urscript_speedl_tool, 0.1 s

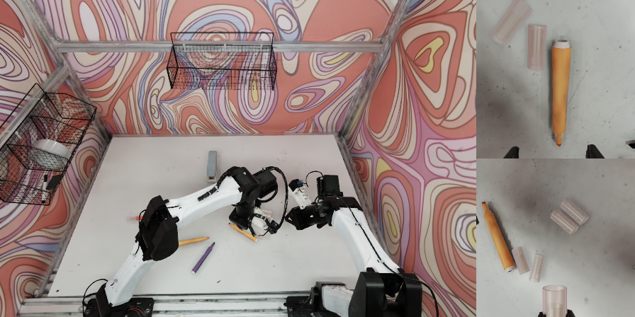R 170 766 371, -51 81 29, 82 35 46, 14. L 23 795 371, 1 100 1, -53 1 -85, 42. Camera 878, 0 77 63, 100 0 0

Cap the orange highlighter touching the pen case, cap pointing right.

speedl(in_tool([0.000, 0.000, 0.000, 0.00, 0.00, 0.00]), a=5) # right
rq_move(255) # right
speedl(in_tool([-0.002, 0.014, 0.128, -0.09, -0.06, 0.01]), a=5) # left
rq_move(135) # left
